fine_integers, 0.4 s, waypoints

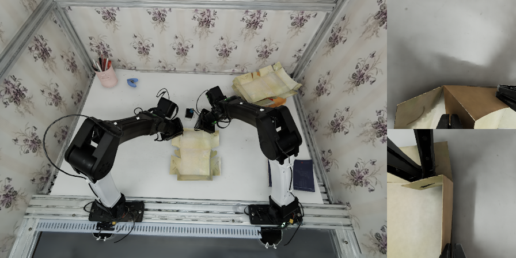R 361 3 36, 0 60 -80, 100 -1 0, 2. L 334 76 40, 29 -42 -86, 21 -85 49, 0. Camera -118 15 832, 51 0 -86, 2 -100 1
36091,256,3643,-18564,-18413,-6205,178,33373,7607,4040,26138,3786,3152,0

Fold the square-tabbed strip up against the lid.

36092,257,3644,-18578,-18414,-6189,0,30098,7383,4628,26540,5994,3529,0
